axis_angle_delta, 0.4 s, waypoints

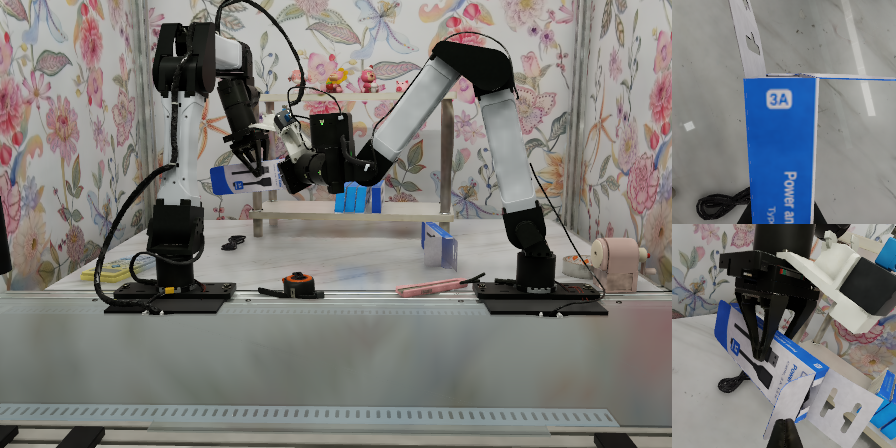R 212 131 208, 85 53 -4, 50 -78 37, 0. L 305 204 187, -10 -31 -95, -96 29 0, 21. Camera -1071 -17 333, 98 4 -19, 4 -100 -1

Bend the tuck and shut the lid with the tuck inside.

right position: 0.3 1.2 -1.8; rotation: 0.79 0.60 -0.10 17.9
left position: 0.0 0.0 0.0; gripper: 2.0
